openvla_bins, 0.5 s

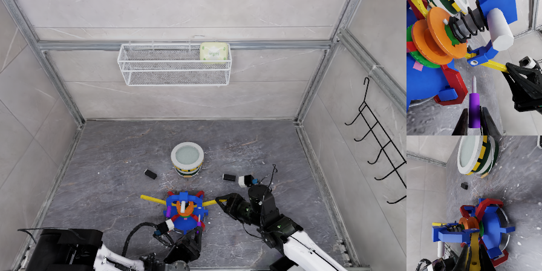R 58 226 789, -70 -8 71, 54 58 61, 11. L -20 319 767, 47 -48 74, 50 -54 -67, 12. Camera 885, 0 -65 -76

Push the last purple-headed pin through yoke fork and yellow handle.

129 129 129 125 129 127 0 128 120 133 125 128 128 0
